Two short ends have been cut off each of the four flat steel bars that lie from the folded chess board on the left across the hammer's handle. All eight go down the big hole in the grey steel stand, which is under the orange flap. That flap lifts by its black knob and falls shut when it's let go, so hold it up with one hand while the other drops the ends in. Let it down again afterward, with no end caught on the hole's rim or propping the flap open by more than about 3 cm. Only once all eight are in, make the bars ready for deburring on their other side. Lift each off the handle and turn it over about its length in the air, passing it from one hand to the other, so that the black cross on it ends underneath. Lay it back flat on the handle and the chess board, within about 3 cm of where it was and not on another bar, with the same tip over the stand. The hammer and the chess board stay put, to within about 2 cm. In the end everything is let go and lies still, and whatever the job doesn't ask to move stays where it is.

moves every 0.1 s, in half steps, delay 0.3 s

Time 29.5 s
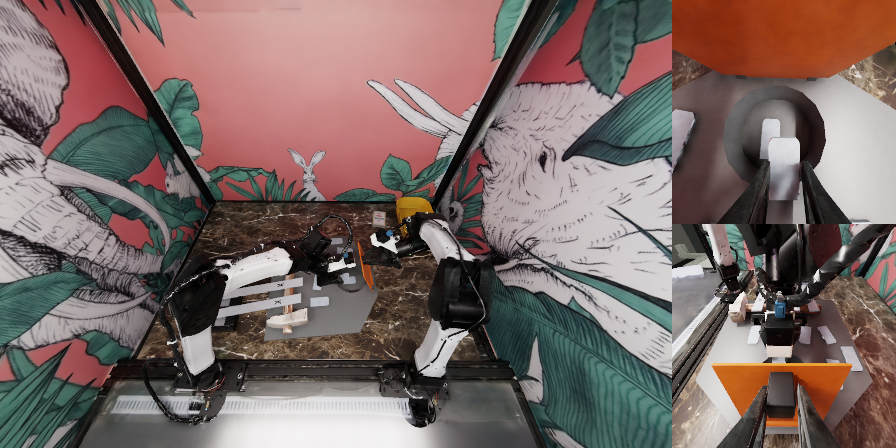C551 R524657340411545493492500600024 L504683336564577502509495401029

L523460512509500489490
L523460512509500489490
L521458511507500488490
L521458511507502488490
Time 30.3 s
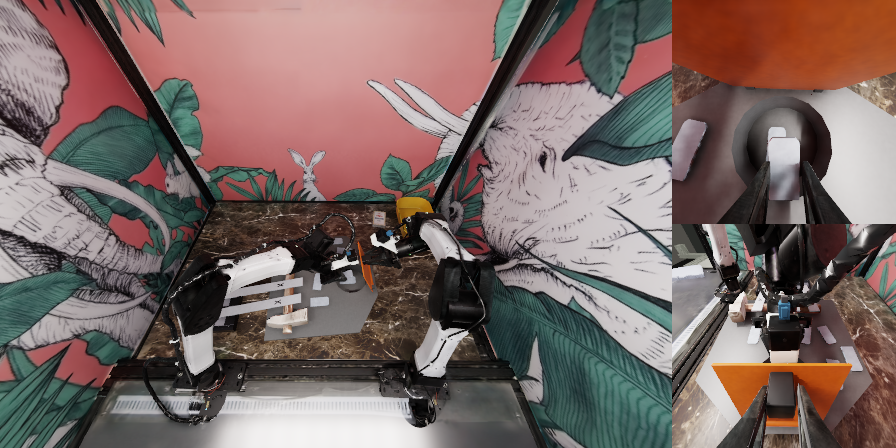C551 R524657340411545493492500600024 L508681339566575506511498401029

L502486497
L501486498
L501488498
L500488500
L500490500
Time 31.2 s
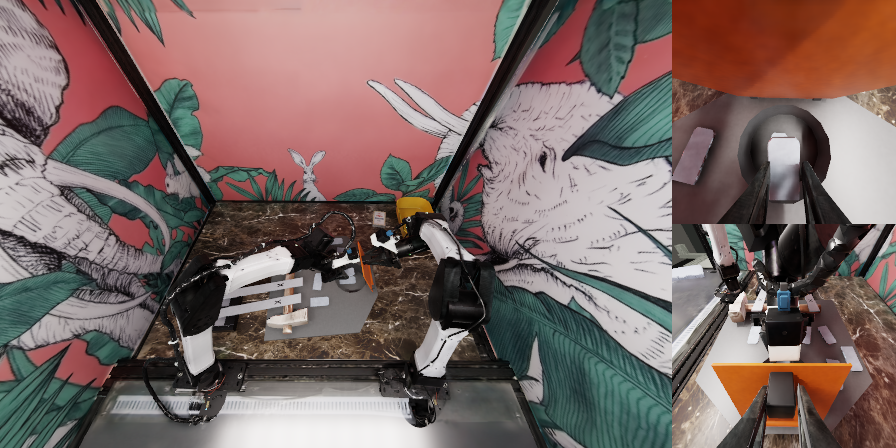C551 R524657340411545493492500600024 L508679339568573506510499401029

hold
L500502500500500500518
L500502500500500500518
L500502500500500500517
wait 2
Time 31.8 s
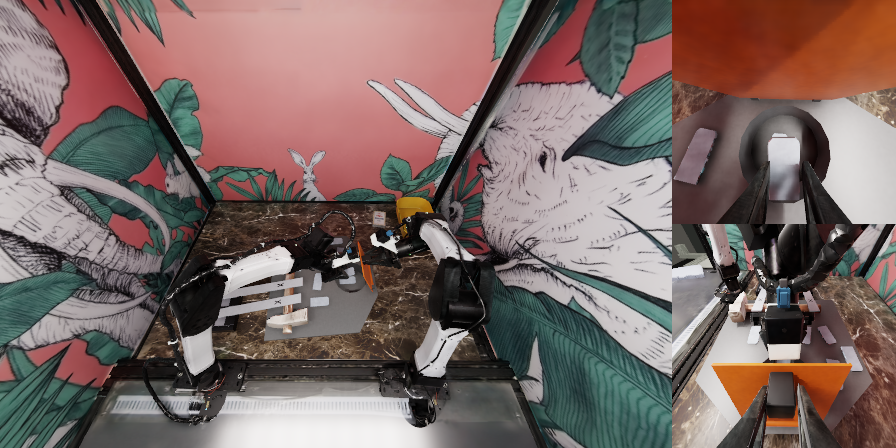C551 R524657340411545493492500600024 L508679339568573506510499401037

hold
L475498487498500515507
L449494476496500533507
L431496460497500547500
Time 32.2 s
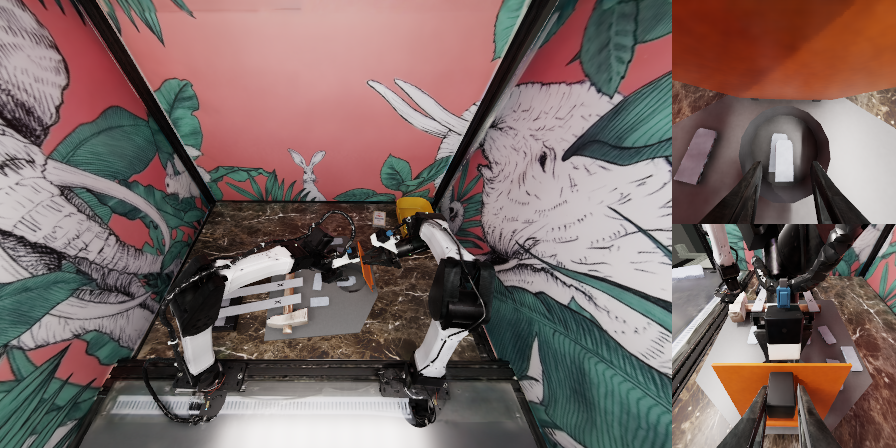C551 R524657340411545493492500600024 L508678339568573506510499401046

L419502448496500556500
L411520438494500562500
L405534434491500567500
L403540433492500570500
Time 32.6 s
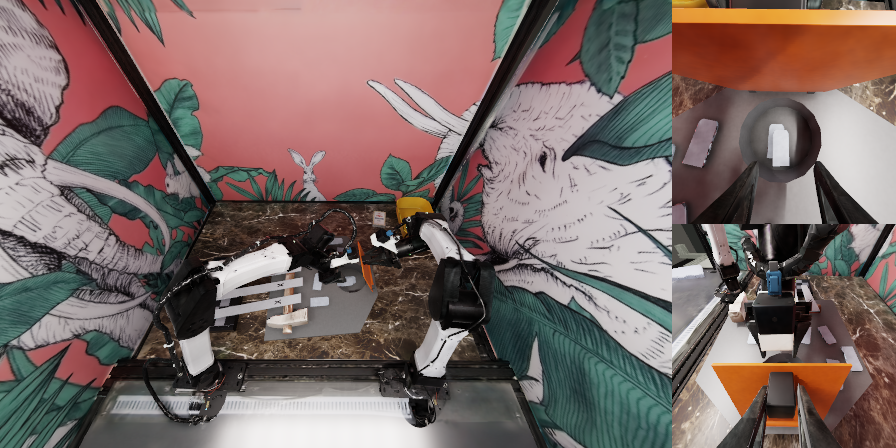C551 R524657340411545493492500600024 L505675336561579505510500400052

L405538434492500570500
L423528453495498553500
L437532457496498552500
L447536460495496551500
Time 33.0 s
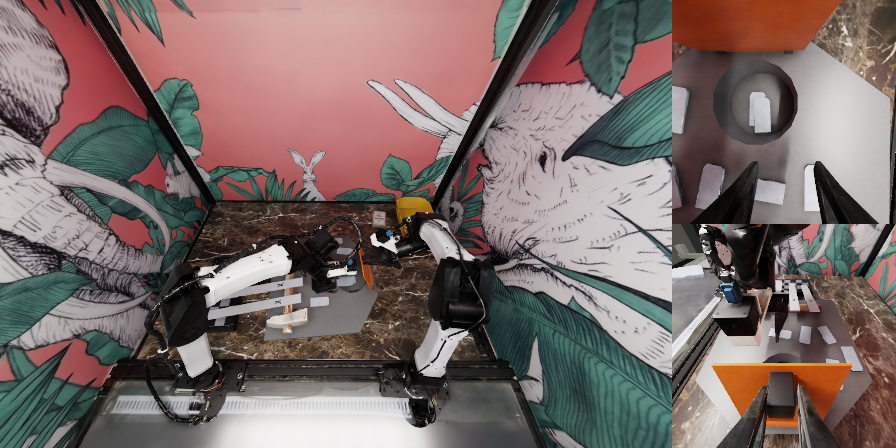C551 R524657340411545493492500600024 L496676326538592502507499400052

L457536464496494549500
L462552474494494541500
L460562485493494534500
L462562493495494527500
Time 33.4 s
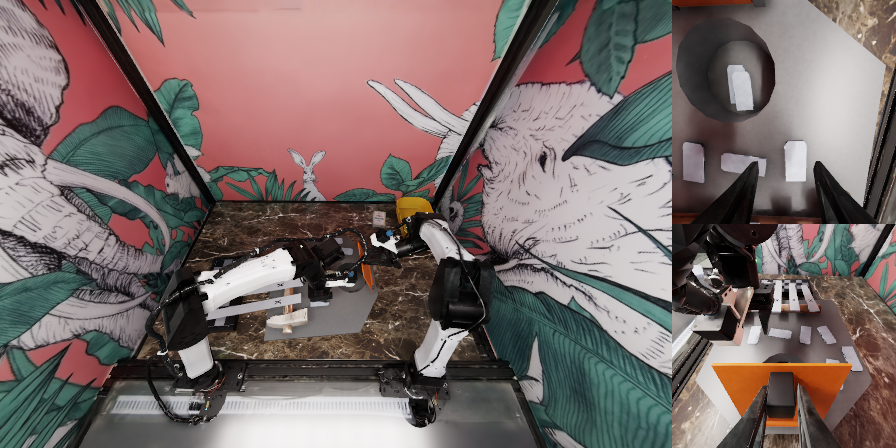C551 R524657340411545493492500600024 L491676319521598502505501400052

L463560496495494523500
L467558496495496520500
L471558498496496518500
L473556498496496518500
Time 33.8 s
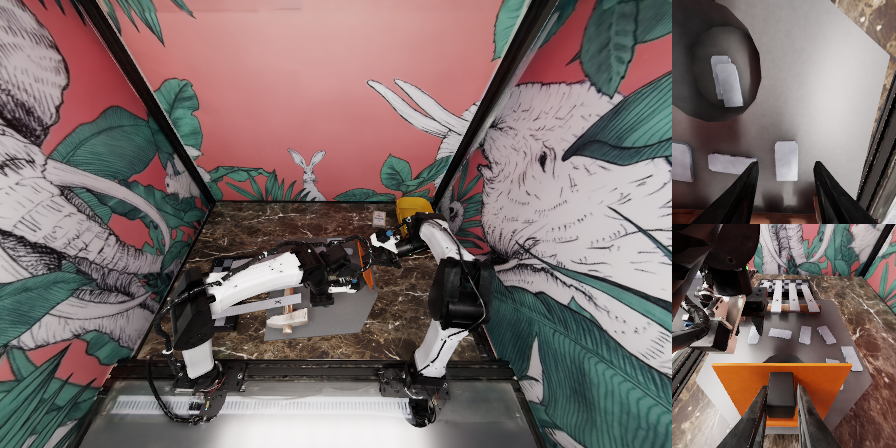C551 R524657340411545493492500600024 L491679316514599501505501400052

L472558499496496518500
L471554498496496518500
L471550498496496518500
L472546497496496518500
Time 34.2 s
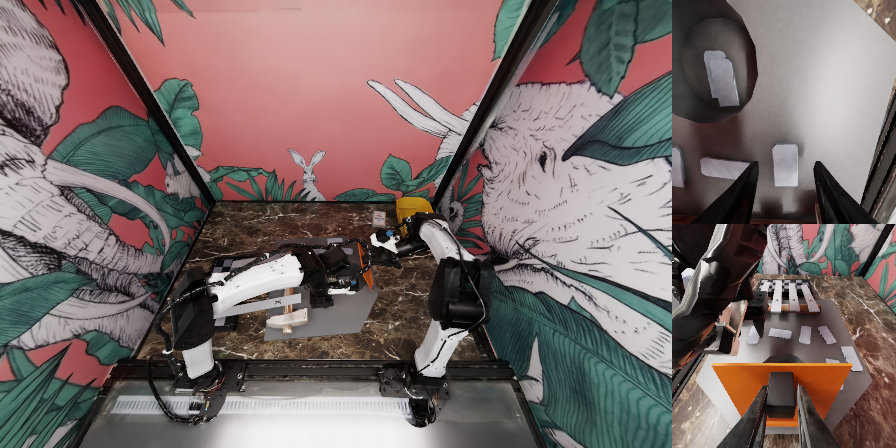C551 R524657340411545493492500600024 L490681316514599501506501400052

L471542498496496518500
L469544497495496520500
L469544497495496520500
L470538495494496517500
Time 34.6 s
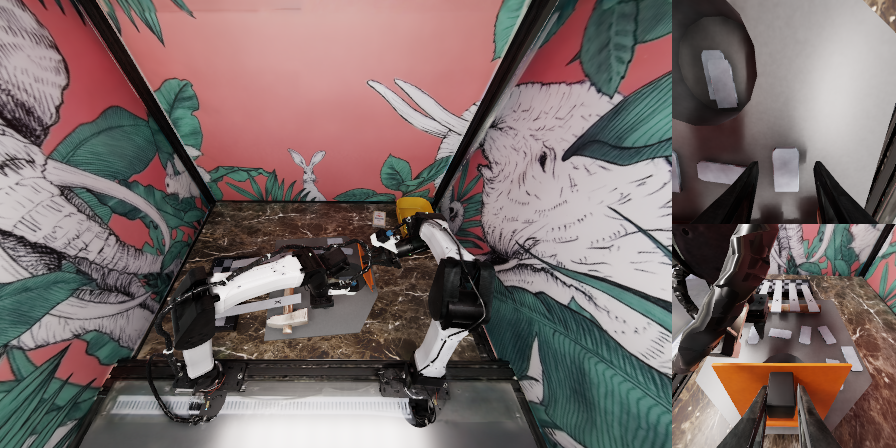C551 R524657340411545493492500600024 L490683316514599502506501400052

L479522496497498512500
L487506499499498506500
L487506499499498506500
L488506497499498506500
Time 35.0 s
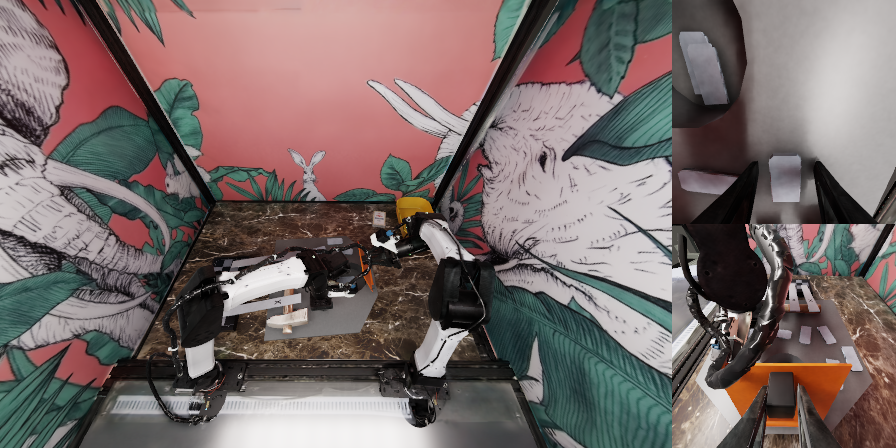C551 R524657340411545493492500600024 L489687316509600500506500400052

L488506497499498506500
L488506497499498506500
L488506497
L488506497
L489506498
L489506498
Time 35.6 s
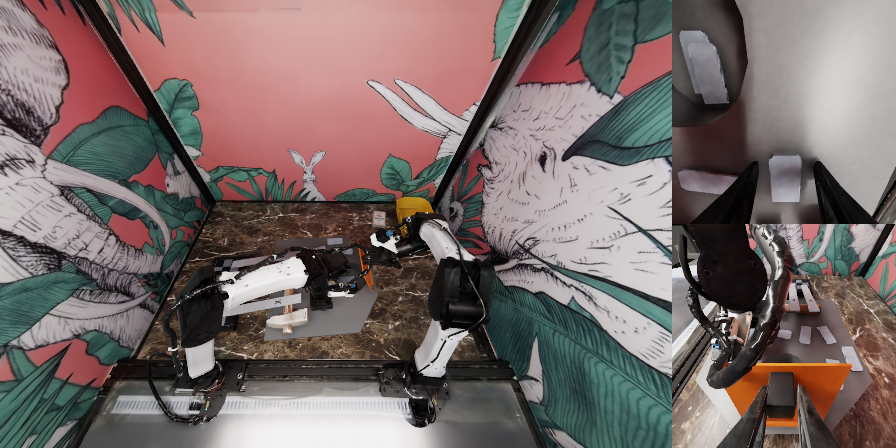C551 R524657340411545493492500600024 L489687316509600500507500400052

L489506498
L489506498
L494478499499500502500
L499450502500498500500
L494452501500500500500
L503458507500502496500
L509480505501502491500
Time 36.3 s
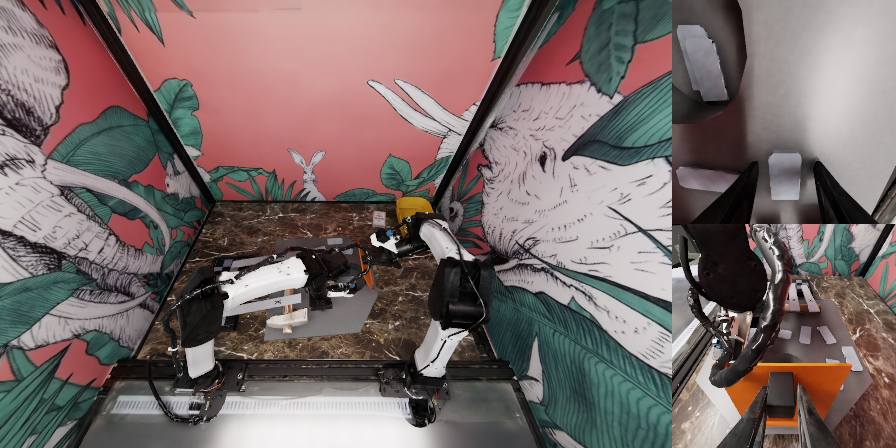C551 R524657340411545493492500600024 L486687316504600500508499400052

L517492506503502488500
L524498508504502486500
L528500508503502483500
L531496510504502482500
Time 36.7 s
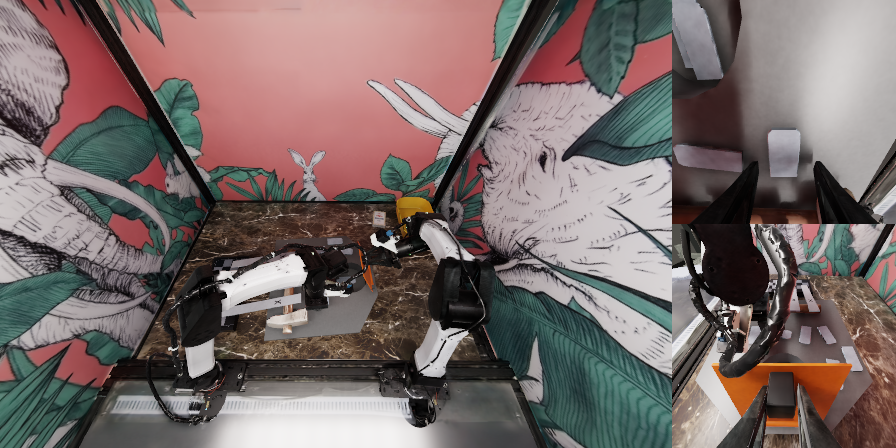C551 R524657340411545493492500600024 L483685315499600498509498400052

L533496511504502482500
L533500511504504482500
L531506510503504483500
L530506509503504483500
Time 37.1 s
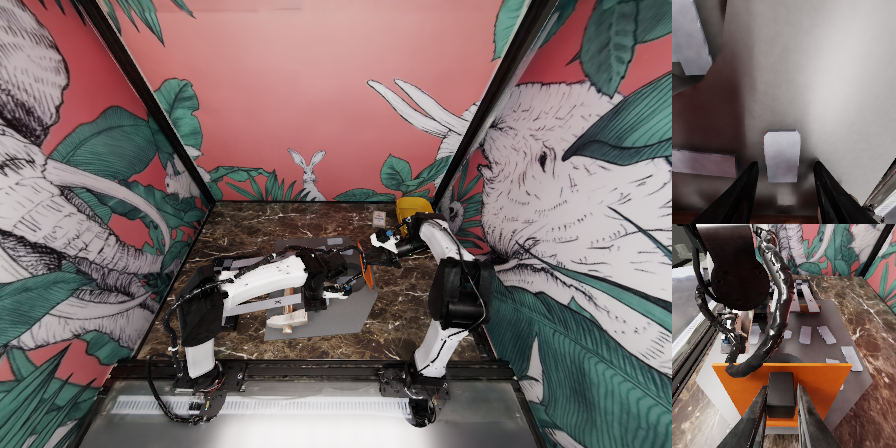C551 R524657340411545493492500600024 L482687315498600498509498400052

L530506509503502483500
L530506509502502485500
L531504510502504485500
L530504509502504485500
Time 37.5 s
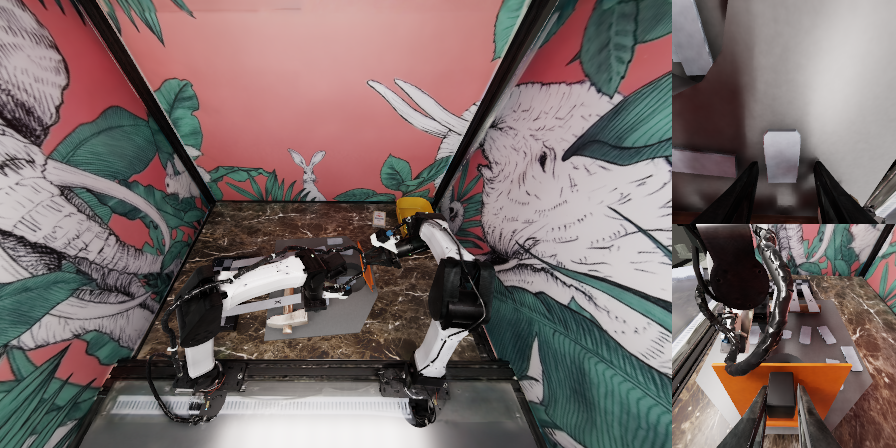C551 R524657340411545493492500600024 L482687315499600498509499400052

L530504509502504485500
L530506509502502485500
L530504509502504485500
L530504509502504485500
L531504510502504485500
L531504510502504485500
L530504509502504485500
L530504509502502485500
L516502505501500494482
L499500502500498500482
L501500498499500497460
L504500498499500497464
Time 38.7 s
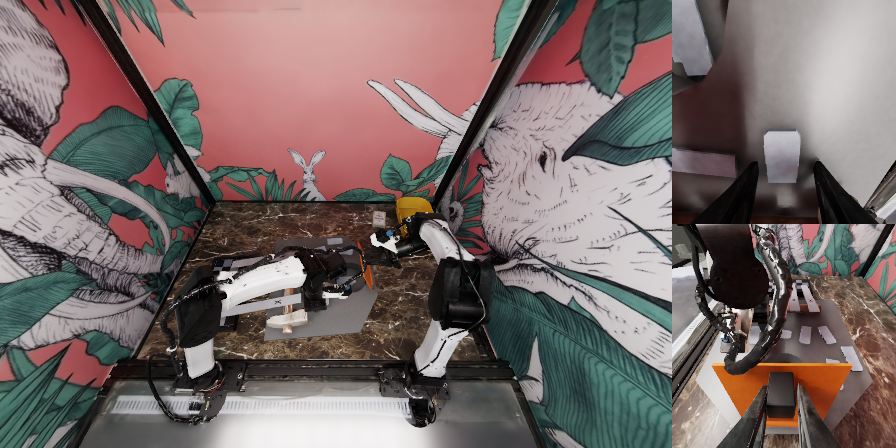C551 R524657340411545493492500600024 L482687315499600499509499400049

L507500497499500497471
L507500497499500497471
L507500497499500497471
L507462497
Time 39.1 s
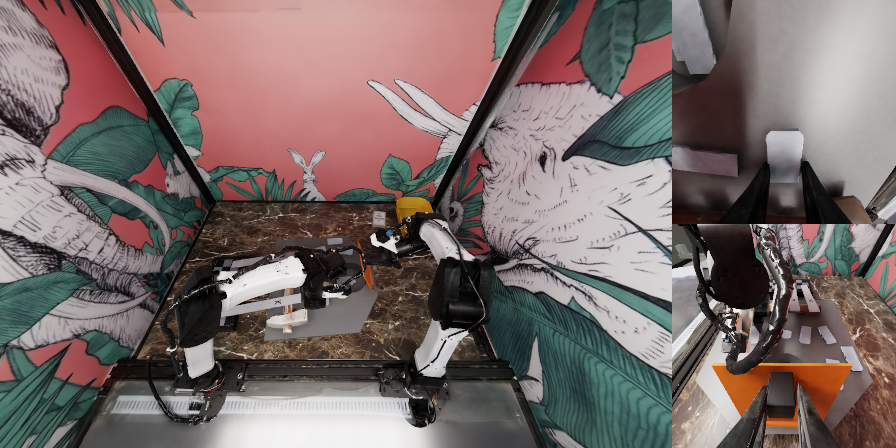C551 R524657340411545493492500600024 L482687315499600500509500400029

L507424497
L523420512501500479490
L545430530504500460490
L557452540505502447490
L572452551508504434490
L587450554512506427490
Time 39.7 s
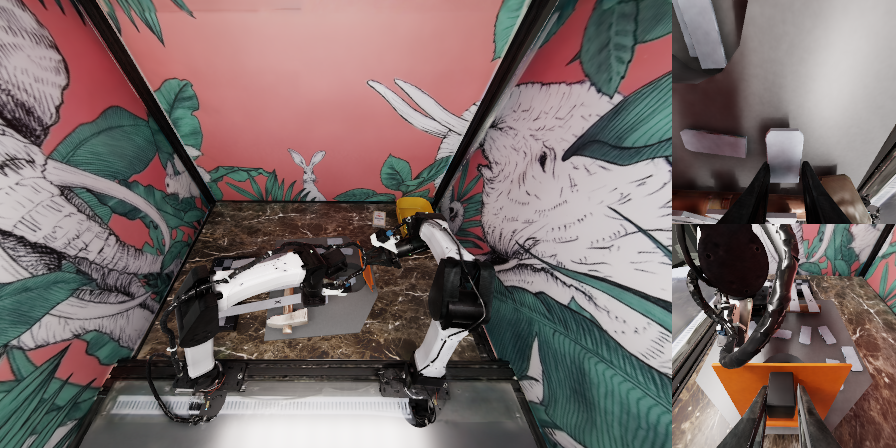C551 R524657340411545493492500600024 L481682316498600499510499400029

L597448556512508423490
L602446559516508421490
L605440562517508419490
L605436565518508417490
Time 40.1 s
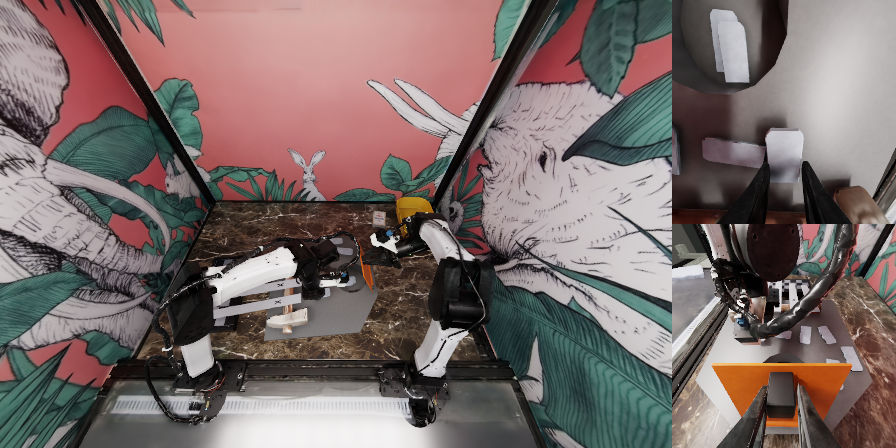C551 R524657340411545493492500600024 L484683322515599497513495401029

L609434567521508417490
L591436551520510433490
L585434548520510442490
L582438546517510449490
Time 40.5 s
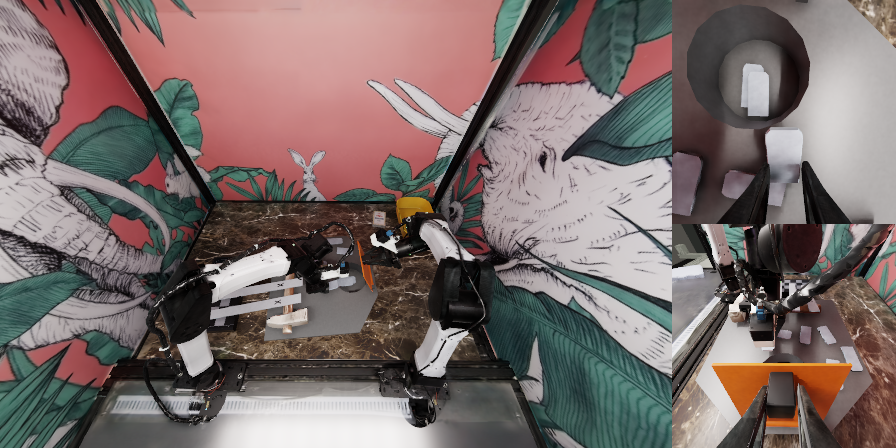C551 R524657340411545493492500600024 L491685328540592499514493401029

L576444545515510453490
L562452536513508461490
L559448534513508468490
L555448532513508471490
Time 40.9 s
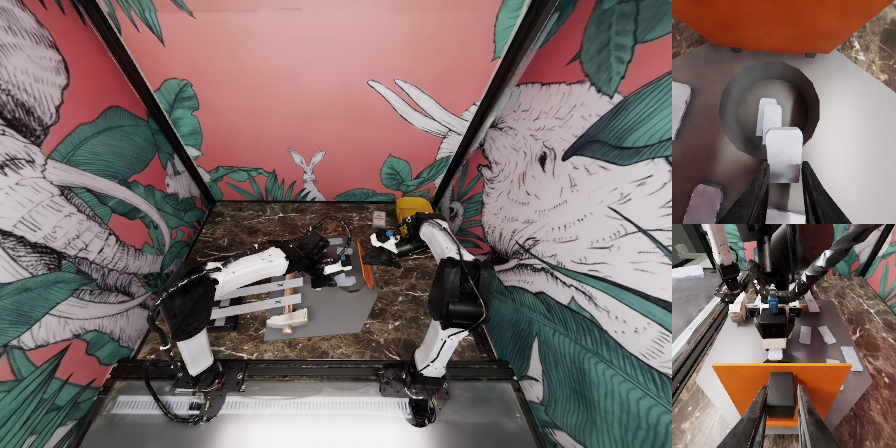C551 R524657340411545493492500600024 L498683334556583502512495401029

L554452531511506474490
L553452533513506475490
L550452533512506477490
L550452533512506477490
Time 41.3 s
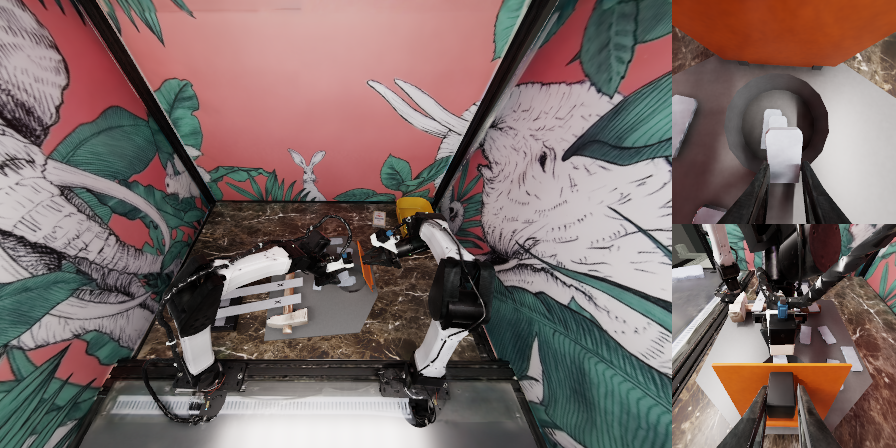C551 R524657340411545493492500600024 L501684336560580502511494401029

L548446532512506477490
L544442527512506477490
L541440525512506477490
L538440521512506477490
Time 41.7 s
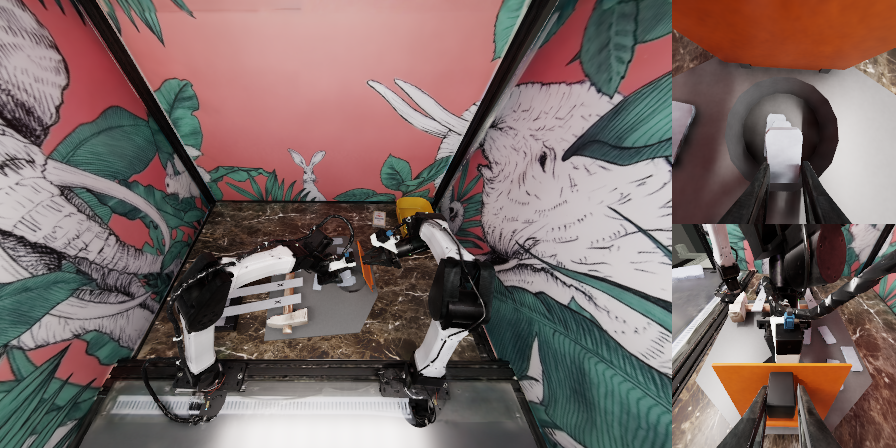C551 R524657340411545493492500600024 L504686338560580502511494401029

L537442520512506477490
L535444519512506477490
L535442519512506477490
L533448518511504479490
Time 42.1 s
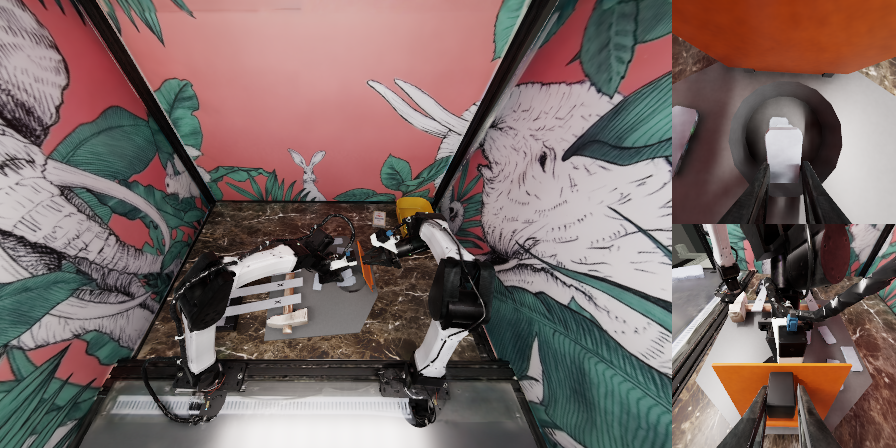C551 R524657340411545493492500600024 L504686339560580502511494401029

L527458514509504485490
L515472507506502490490
L505484503503502495490
L500492500
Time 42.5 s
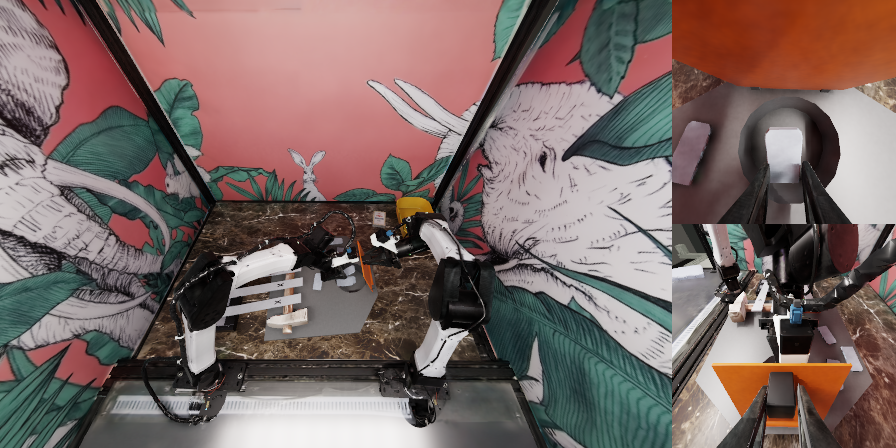C551 R524657340411545493492500600024 L508681341567575504509497400029

L500492500
L500494500
L500494500
L500494500
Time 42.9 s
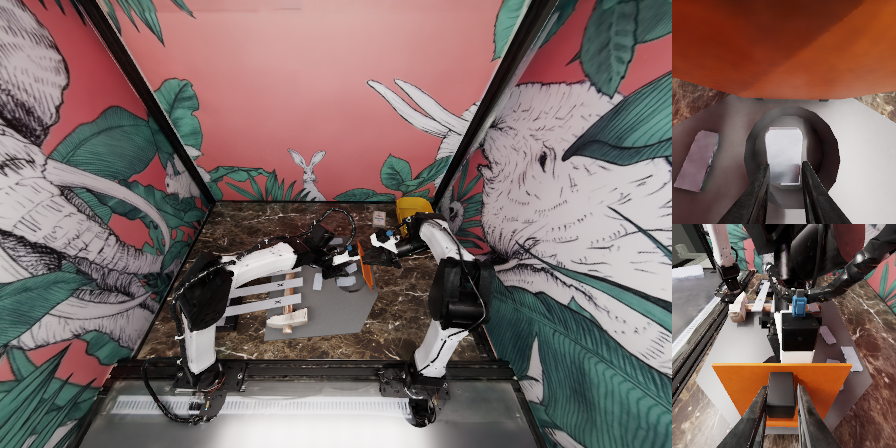C551 R524657340411545493492500600024 L509680341568573504509497400029

L500494500
L500494500
L500494500
L500494500
L500496500
L500496500
L500496500
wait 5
L500500500500498500518
L500500500500498500518
L500500500500500500516
hold
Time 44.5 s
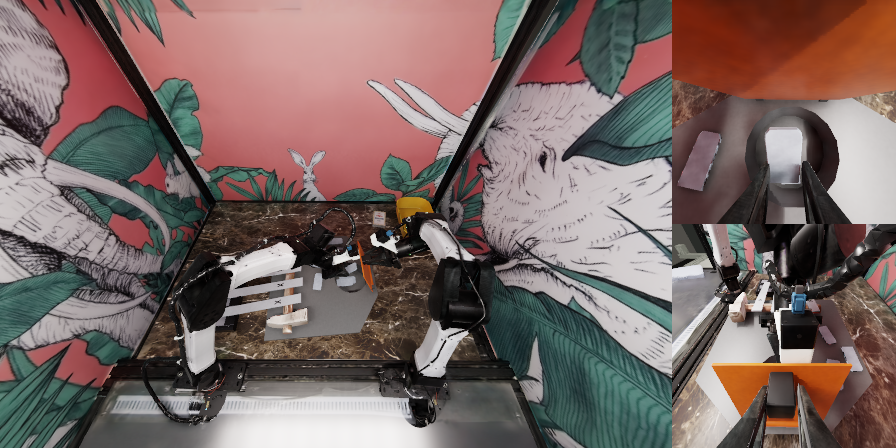C551 R524657340411544493492500600024 L509679341568573504508498400029

L499504497
L499508497
L473504490498504518534
L447498483500510531534
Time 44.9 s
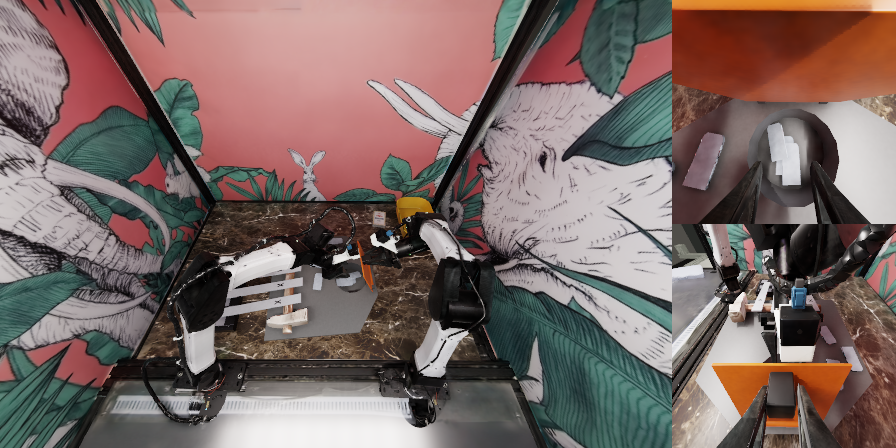C551 R524657340411544493492500600024 L509678342569572505508499400045

L421500479500514542517
L403506475500516549500
L390520472499518556500
L385532469496518559500
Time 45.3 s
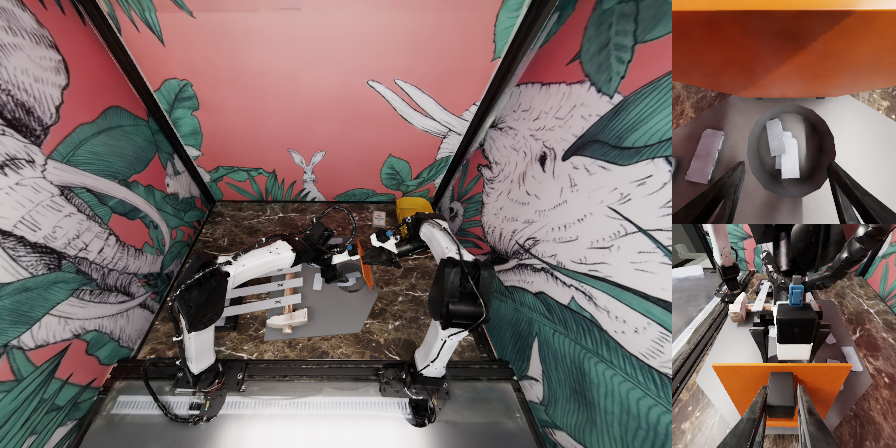C551 R524657340411544493492500600024 L506676340563577503505500400079

L409532472494514548500
L415534473496514545500
L422532478496512540500
L425532480496512540500
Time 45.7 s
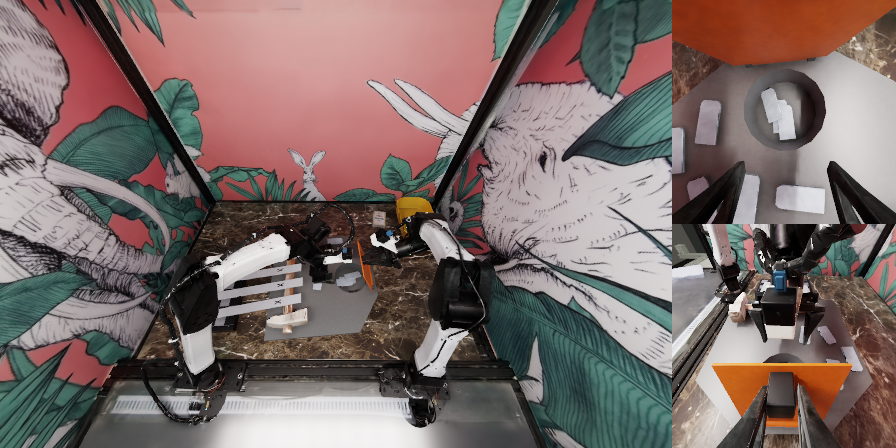C551 R524657340411544493492500600024 L495676338548588500498501400079

L438524485497510531500
L454528490497506524500
L466534493497504517500
L474538493494502513500
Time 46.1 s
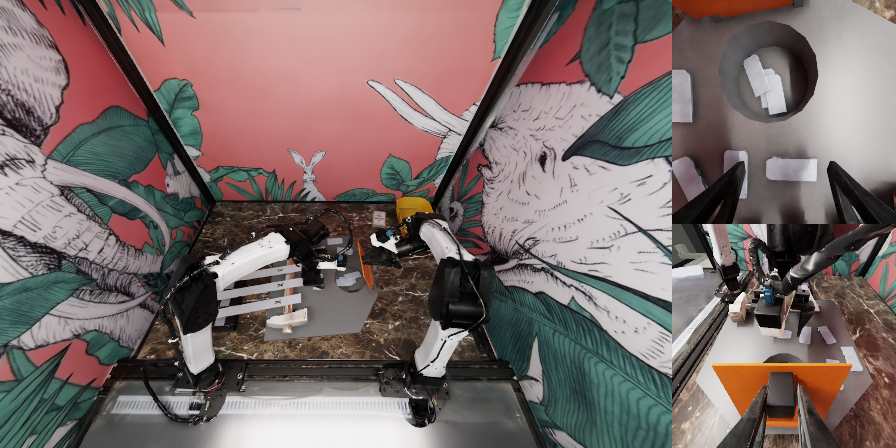C551 R524657340411544493492500600024 L487679336534594498492500400079

L476542492495500511500
L476542492494500510500
L476544492494500510500
L478542494494500510500
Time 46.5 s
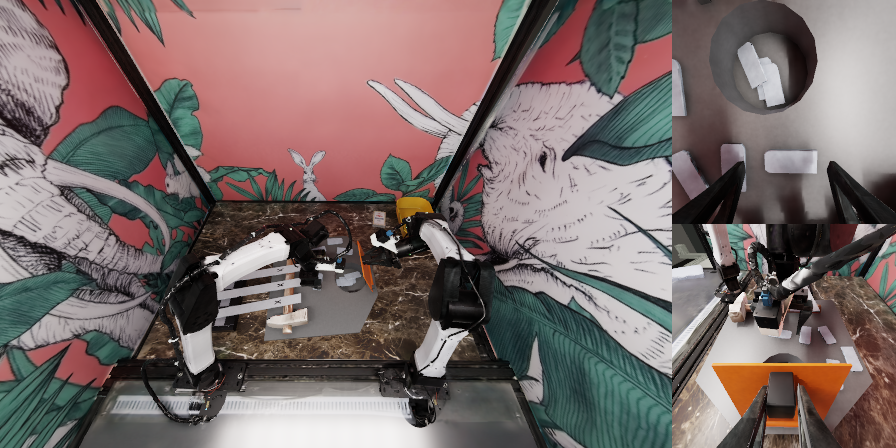C551 R524657340411544493492500600024 L485681335531595498490501401079

L479546492494500510500
L479542492493500512500
L477538491493500512500
L479534492493500512500
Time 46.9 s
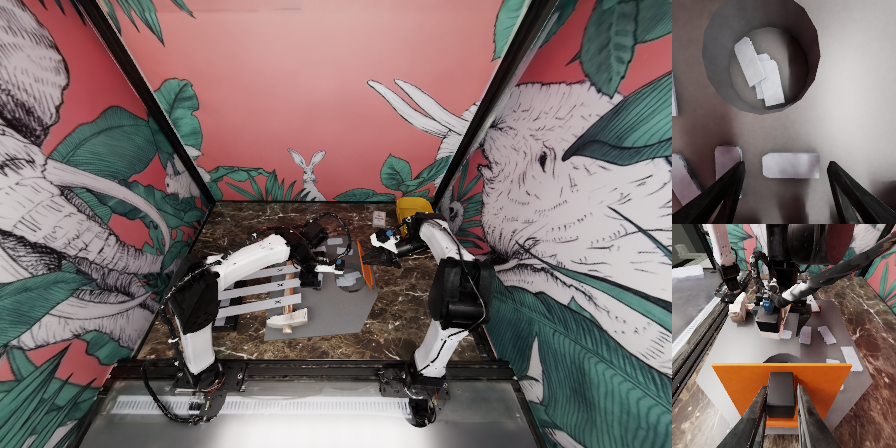C551 R524657340411544493492500600024 L485683336531595498490502401079

L477534491493500512500
L477534491493500512500
L477534491493500512500
L479532492493500512500
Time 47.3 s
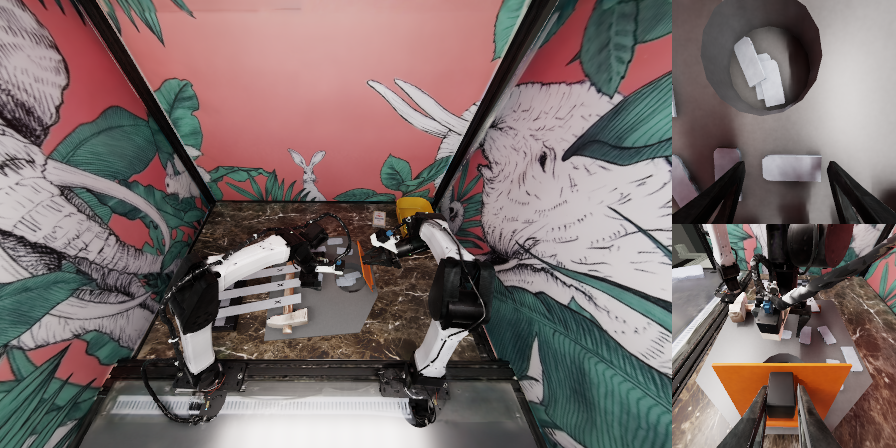C551 R524657340411544493492500600024 L485683336531595499490502401079

L484526492494500510500
L488520493493500507500
L493510493
L496506495
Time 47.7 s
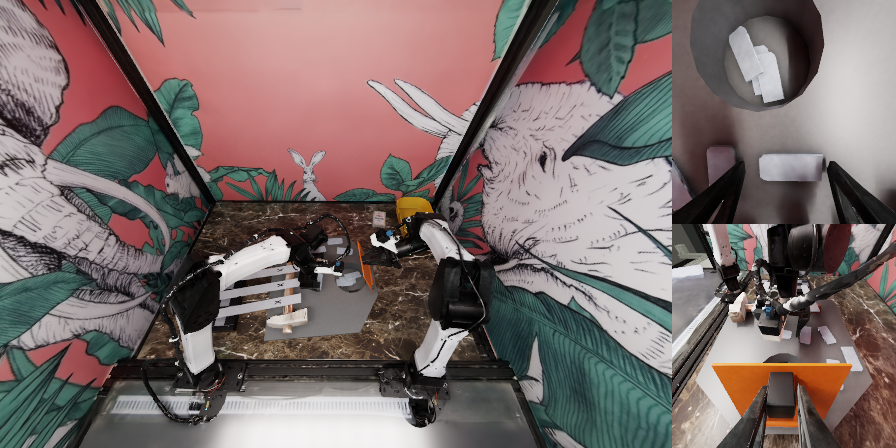C551 R524657340411544493492500600024 L484686335528596498490501401079

L498506496
L497506498
L498506496
L498506496
L498506496
L497506498
L498506496
L498504496
L498504496
L498504496
L498502499500500500488
L500500500500498500488
L500500500500498500460
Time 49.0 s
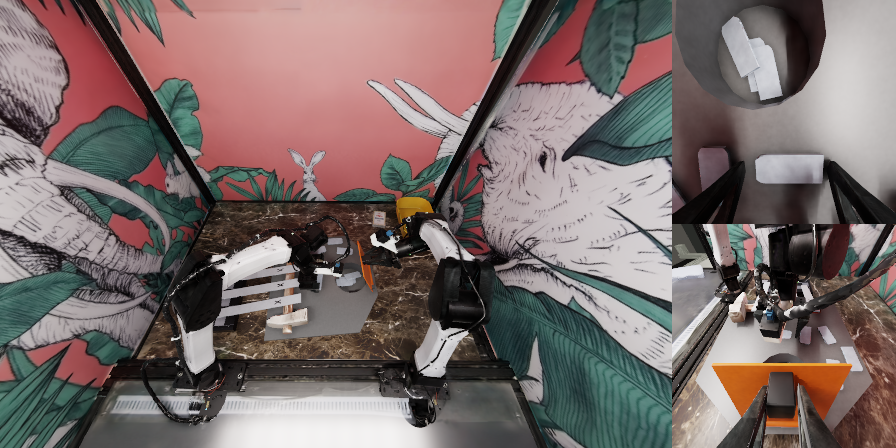C551 R524657340411544493492500600024 L483687335527596497489500401079

L499500497500500500460
L499500497500500500460
L499500497500500500460
L499502497500500500460
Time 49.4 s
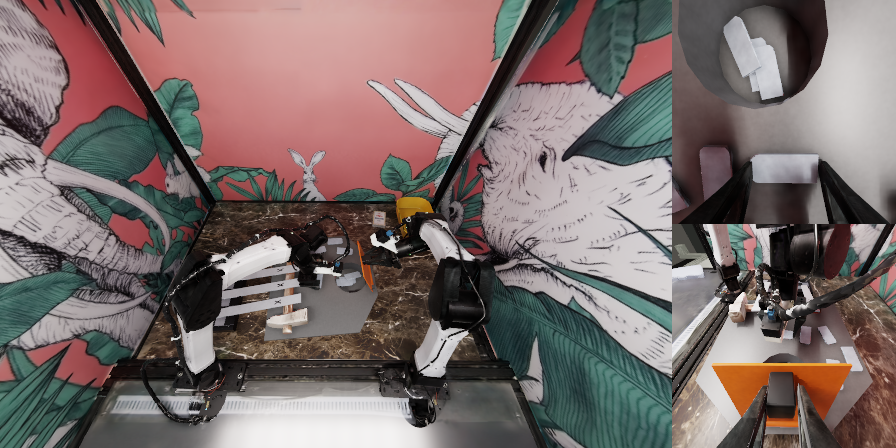C551 R524657340411544493492500600024 L483687336528596497490500401062

L499464497
L499426497
L528420501501494487490
L560420509506488468490
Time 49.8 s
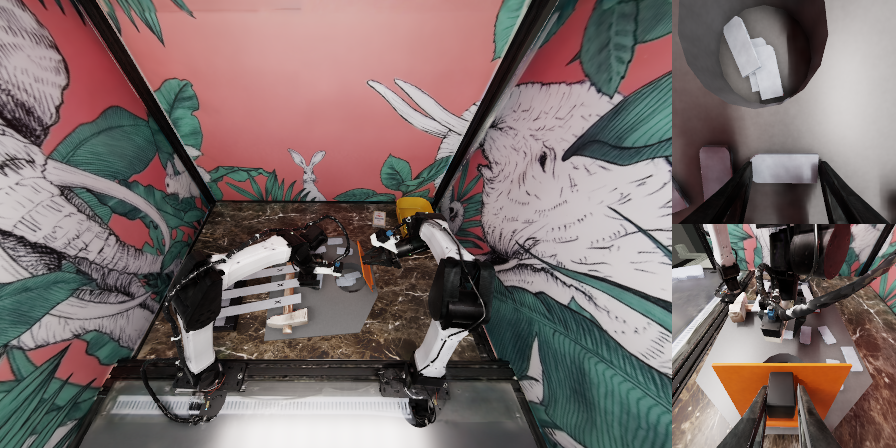C551 R524657340411544493492500600024 L483687335528596497490500401063

L586442509505484454490
L606448511506482445490
L590450511509486451490
L594446511512488451490
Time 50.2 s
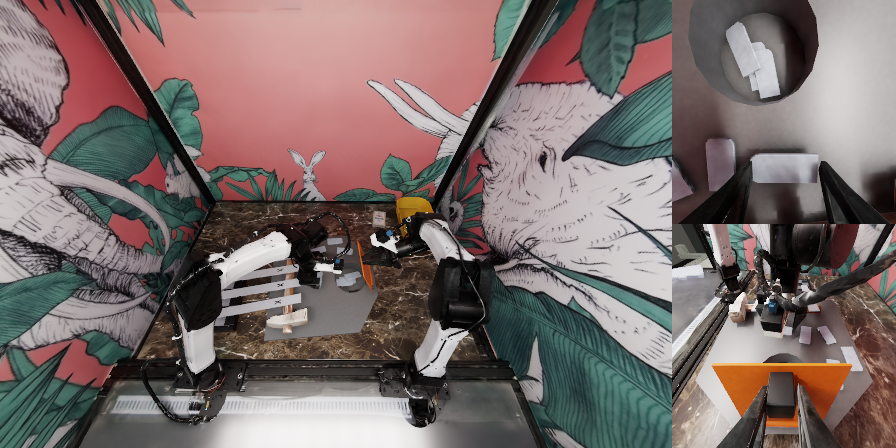C551 R524657340411544493492500600024 L484682335528596494493495400063

L592442515513490452490
L591442516513490452490
L578438515515492457490
L572440514514494459490
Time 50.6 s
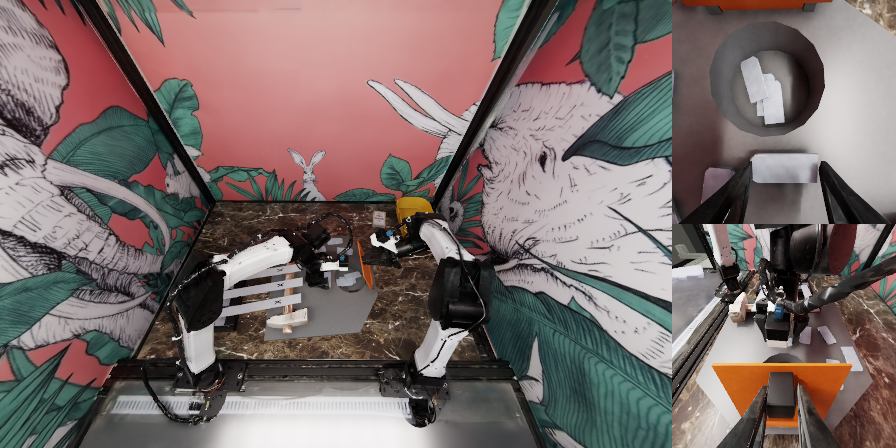C551 R524657340411544493492500600024 L492684335541591495501494400063

L565442512513494461490
L564442511513496463490
L562442510513496463490
L559446508513498468490
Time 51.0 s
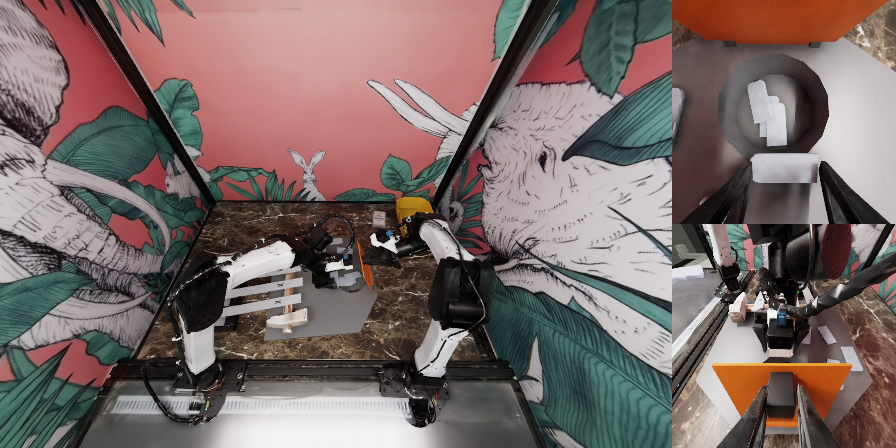C551 R524657340411544493492500600024 L498685336551586498506494400063

L555448506513498468490
L553450505512498470490
L550450507511498471490
L545446507511500474490
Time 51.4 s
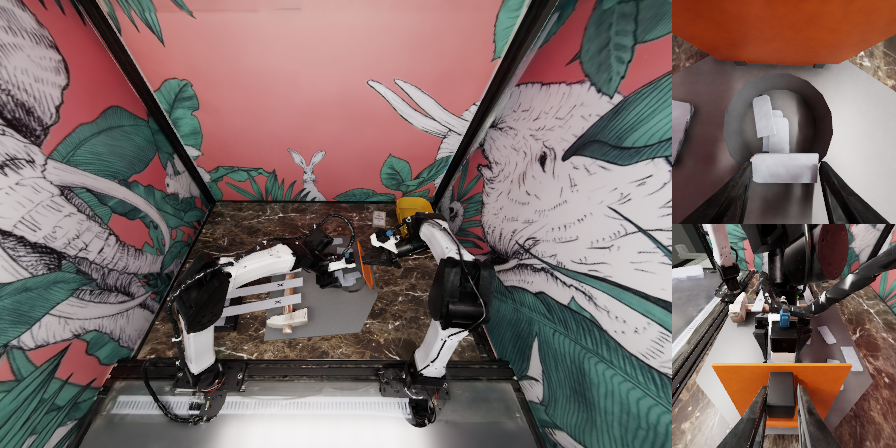C551 R524657340411544493492500600024 L502685337558581500509495401063

L539446505512502477490
L536448506513502480490
L533448504512502481490
L533448504512502481490
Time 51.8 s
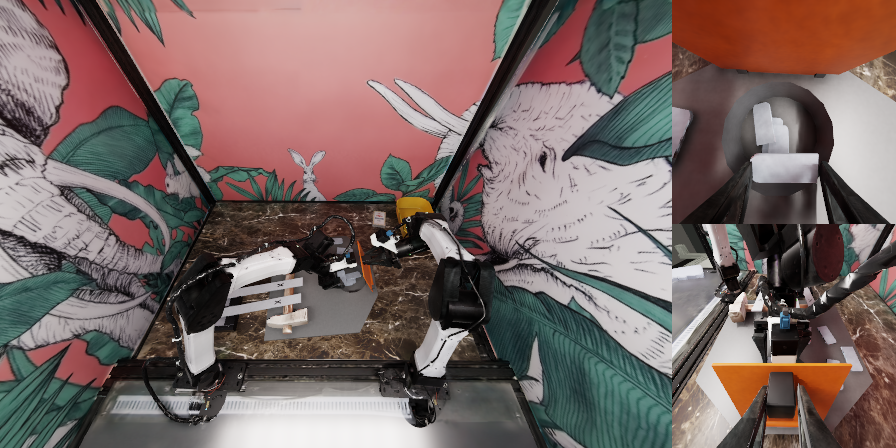C551 R524657340411544493492500600024 L505686337561579502510494401063

L530450505511502483490
L522456506509502485490
L512462507509500489490
L507468507507500493490
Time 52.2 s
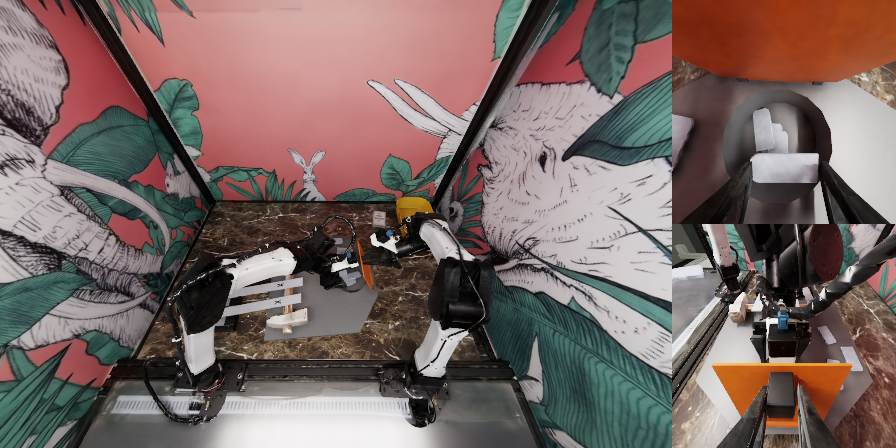C551 R524657340411544493492500600024 L507685337564577503510495401063

L502478504
L499492502
L499502502
hold
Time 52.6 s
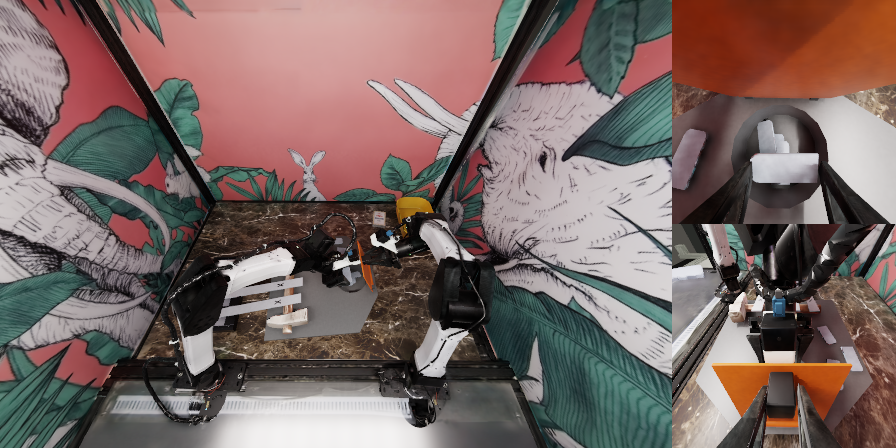C551 R524657340411544493492500600024 L509679337568573505509499400063

hold
L500502500499500502518
L500502500499500502518
L500502500499500502516
L498504499
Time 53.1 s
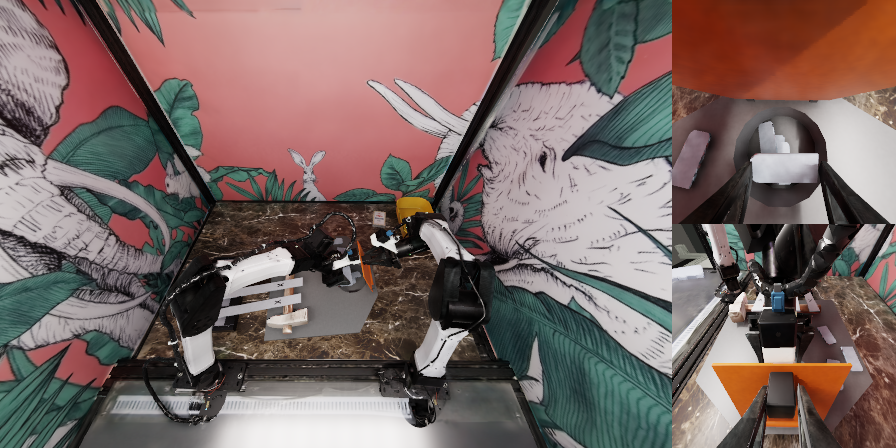C551 R524657340411544493492500600024 L509679337568573505509499400063

L498506499
L498506499
L473500514499506513474
L447494528500510526474
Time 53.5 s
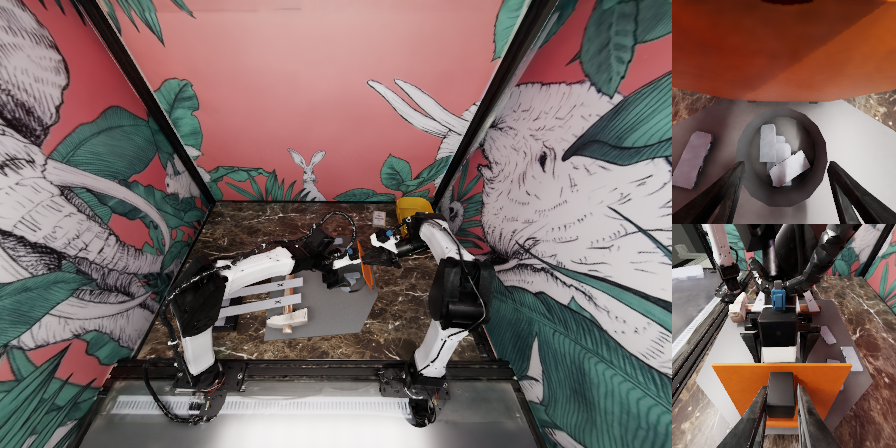C551 R524657340411544493492500600024 L509679338568573505509499400079

L451498526501512524486
L432520531498512534500
L414548525494516543500
L427552516492514540500
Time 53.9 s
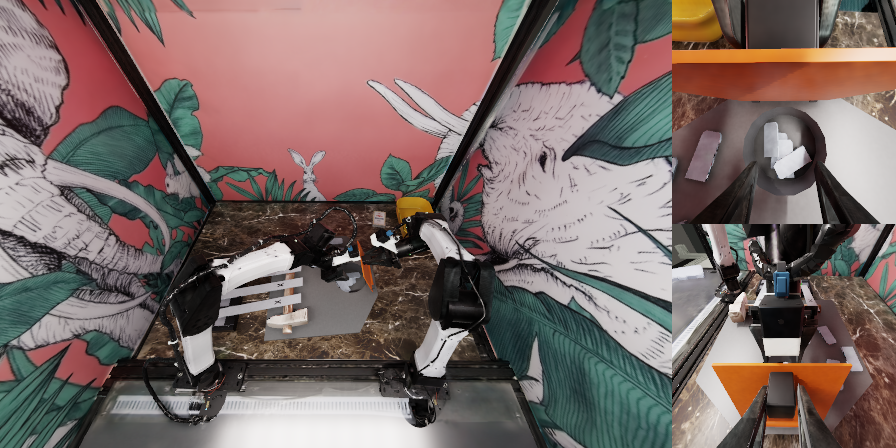C551 R524657340411544493492500600024 L508674340566575505507501400054

L416548521493514542500
L411546522493516545500
L426540520496514537500
L423548518495514539500
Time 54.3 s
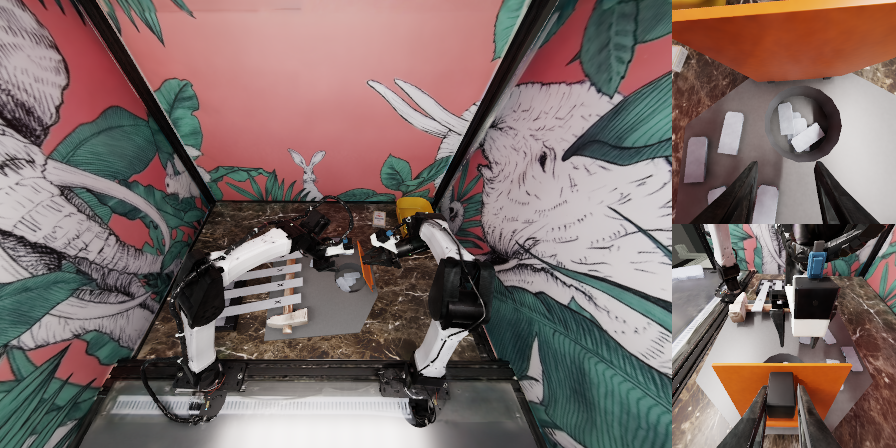C551 R524657340411544493492500600024 L499674346556583502501502400054

L425552510495514539500
L432552515494512536500
L440548510494510532500
L453550504494506525500
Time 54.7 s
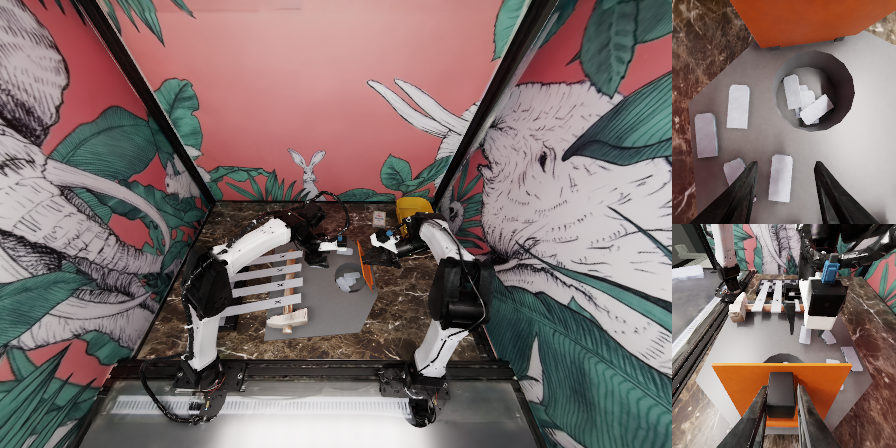C551 R524657340411544493492500600024 L491675350544590499495502400054

L468550499494504517500
L477552495494504513500
L479554496494502510500
L480556495494500510500
